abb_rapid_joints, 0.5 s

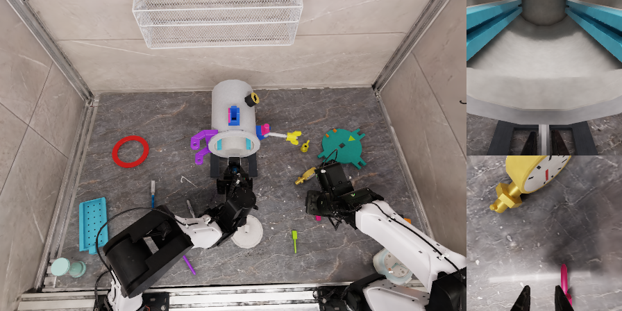R joints 18 79 40 -33 2 26, 262 -229 44, 29 6 -95, -14 -98 -11, 22. L joints -52 116 48 50 -51 -14, 380 14 100, 98 -2 -21, -1 -100 2, 11. Camera 33 30 838, 45 -2 -89, -4 -100 0
T_ROB_R: MoveAbsJ [17.9,78.8,39.9,-33.0,1.7,25.9], vmax, fine, tool0;
T_ROB_R: g_MoveTo 22.3;
T_ROB_L: MoveAbsJ [-52.3,115.6,48.2,49.5,-50.9,-14.4], vmax, fine, tool0;
T_ROB_L: g_MoveTo 10.9;

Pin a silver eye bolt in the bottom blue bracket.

T_ROB_R: MoveAbsJ [17.3,77.0,42.4,-40.7,5.1,20.6], vmax, fine, tool0;
T_ROB_R: g_MoveTo 22.4;
T_ROB_L: g_MoveTo 0.0;
